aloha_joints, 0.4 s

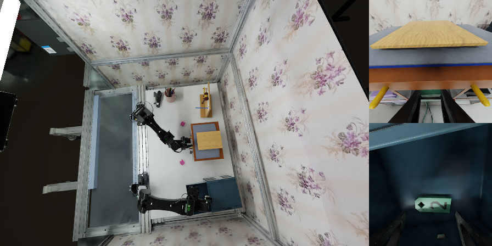R joints -13 111 108 -77 -3 -5, 393 -379 191, 19 1 -98, -12 -99 -3, 87. L joints -49 120 67 25 -44 -19, 428 -12 114, 94 -3 -33, -3 -100 -1, 33. Camera 352 -168 1279, 3 27 -96, 99 -11 0
[-0.860, 2.097, 1.175, 0.440, -0.773, -0.334, 0.37, -0.220, 1.934, 1.878, -1.345, -0.045, -0.082, 0.97]

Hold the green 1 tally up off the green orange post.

[-0.860, 2.097, 1.176, 0.440, -0.772, -0.334, 0.48, -0.220, 1.934, 1.878, -1.345, -0.045, -0.082, 0.98]
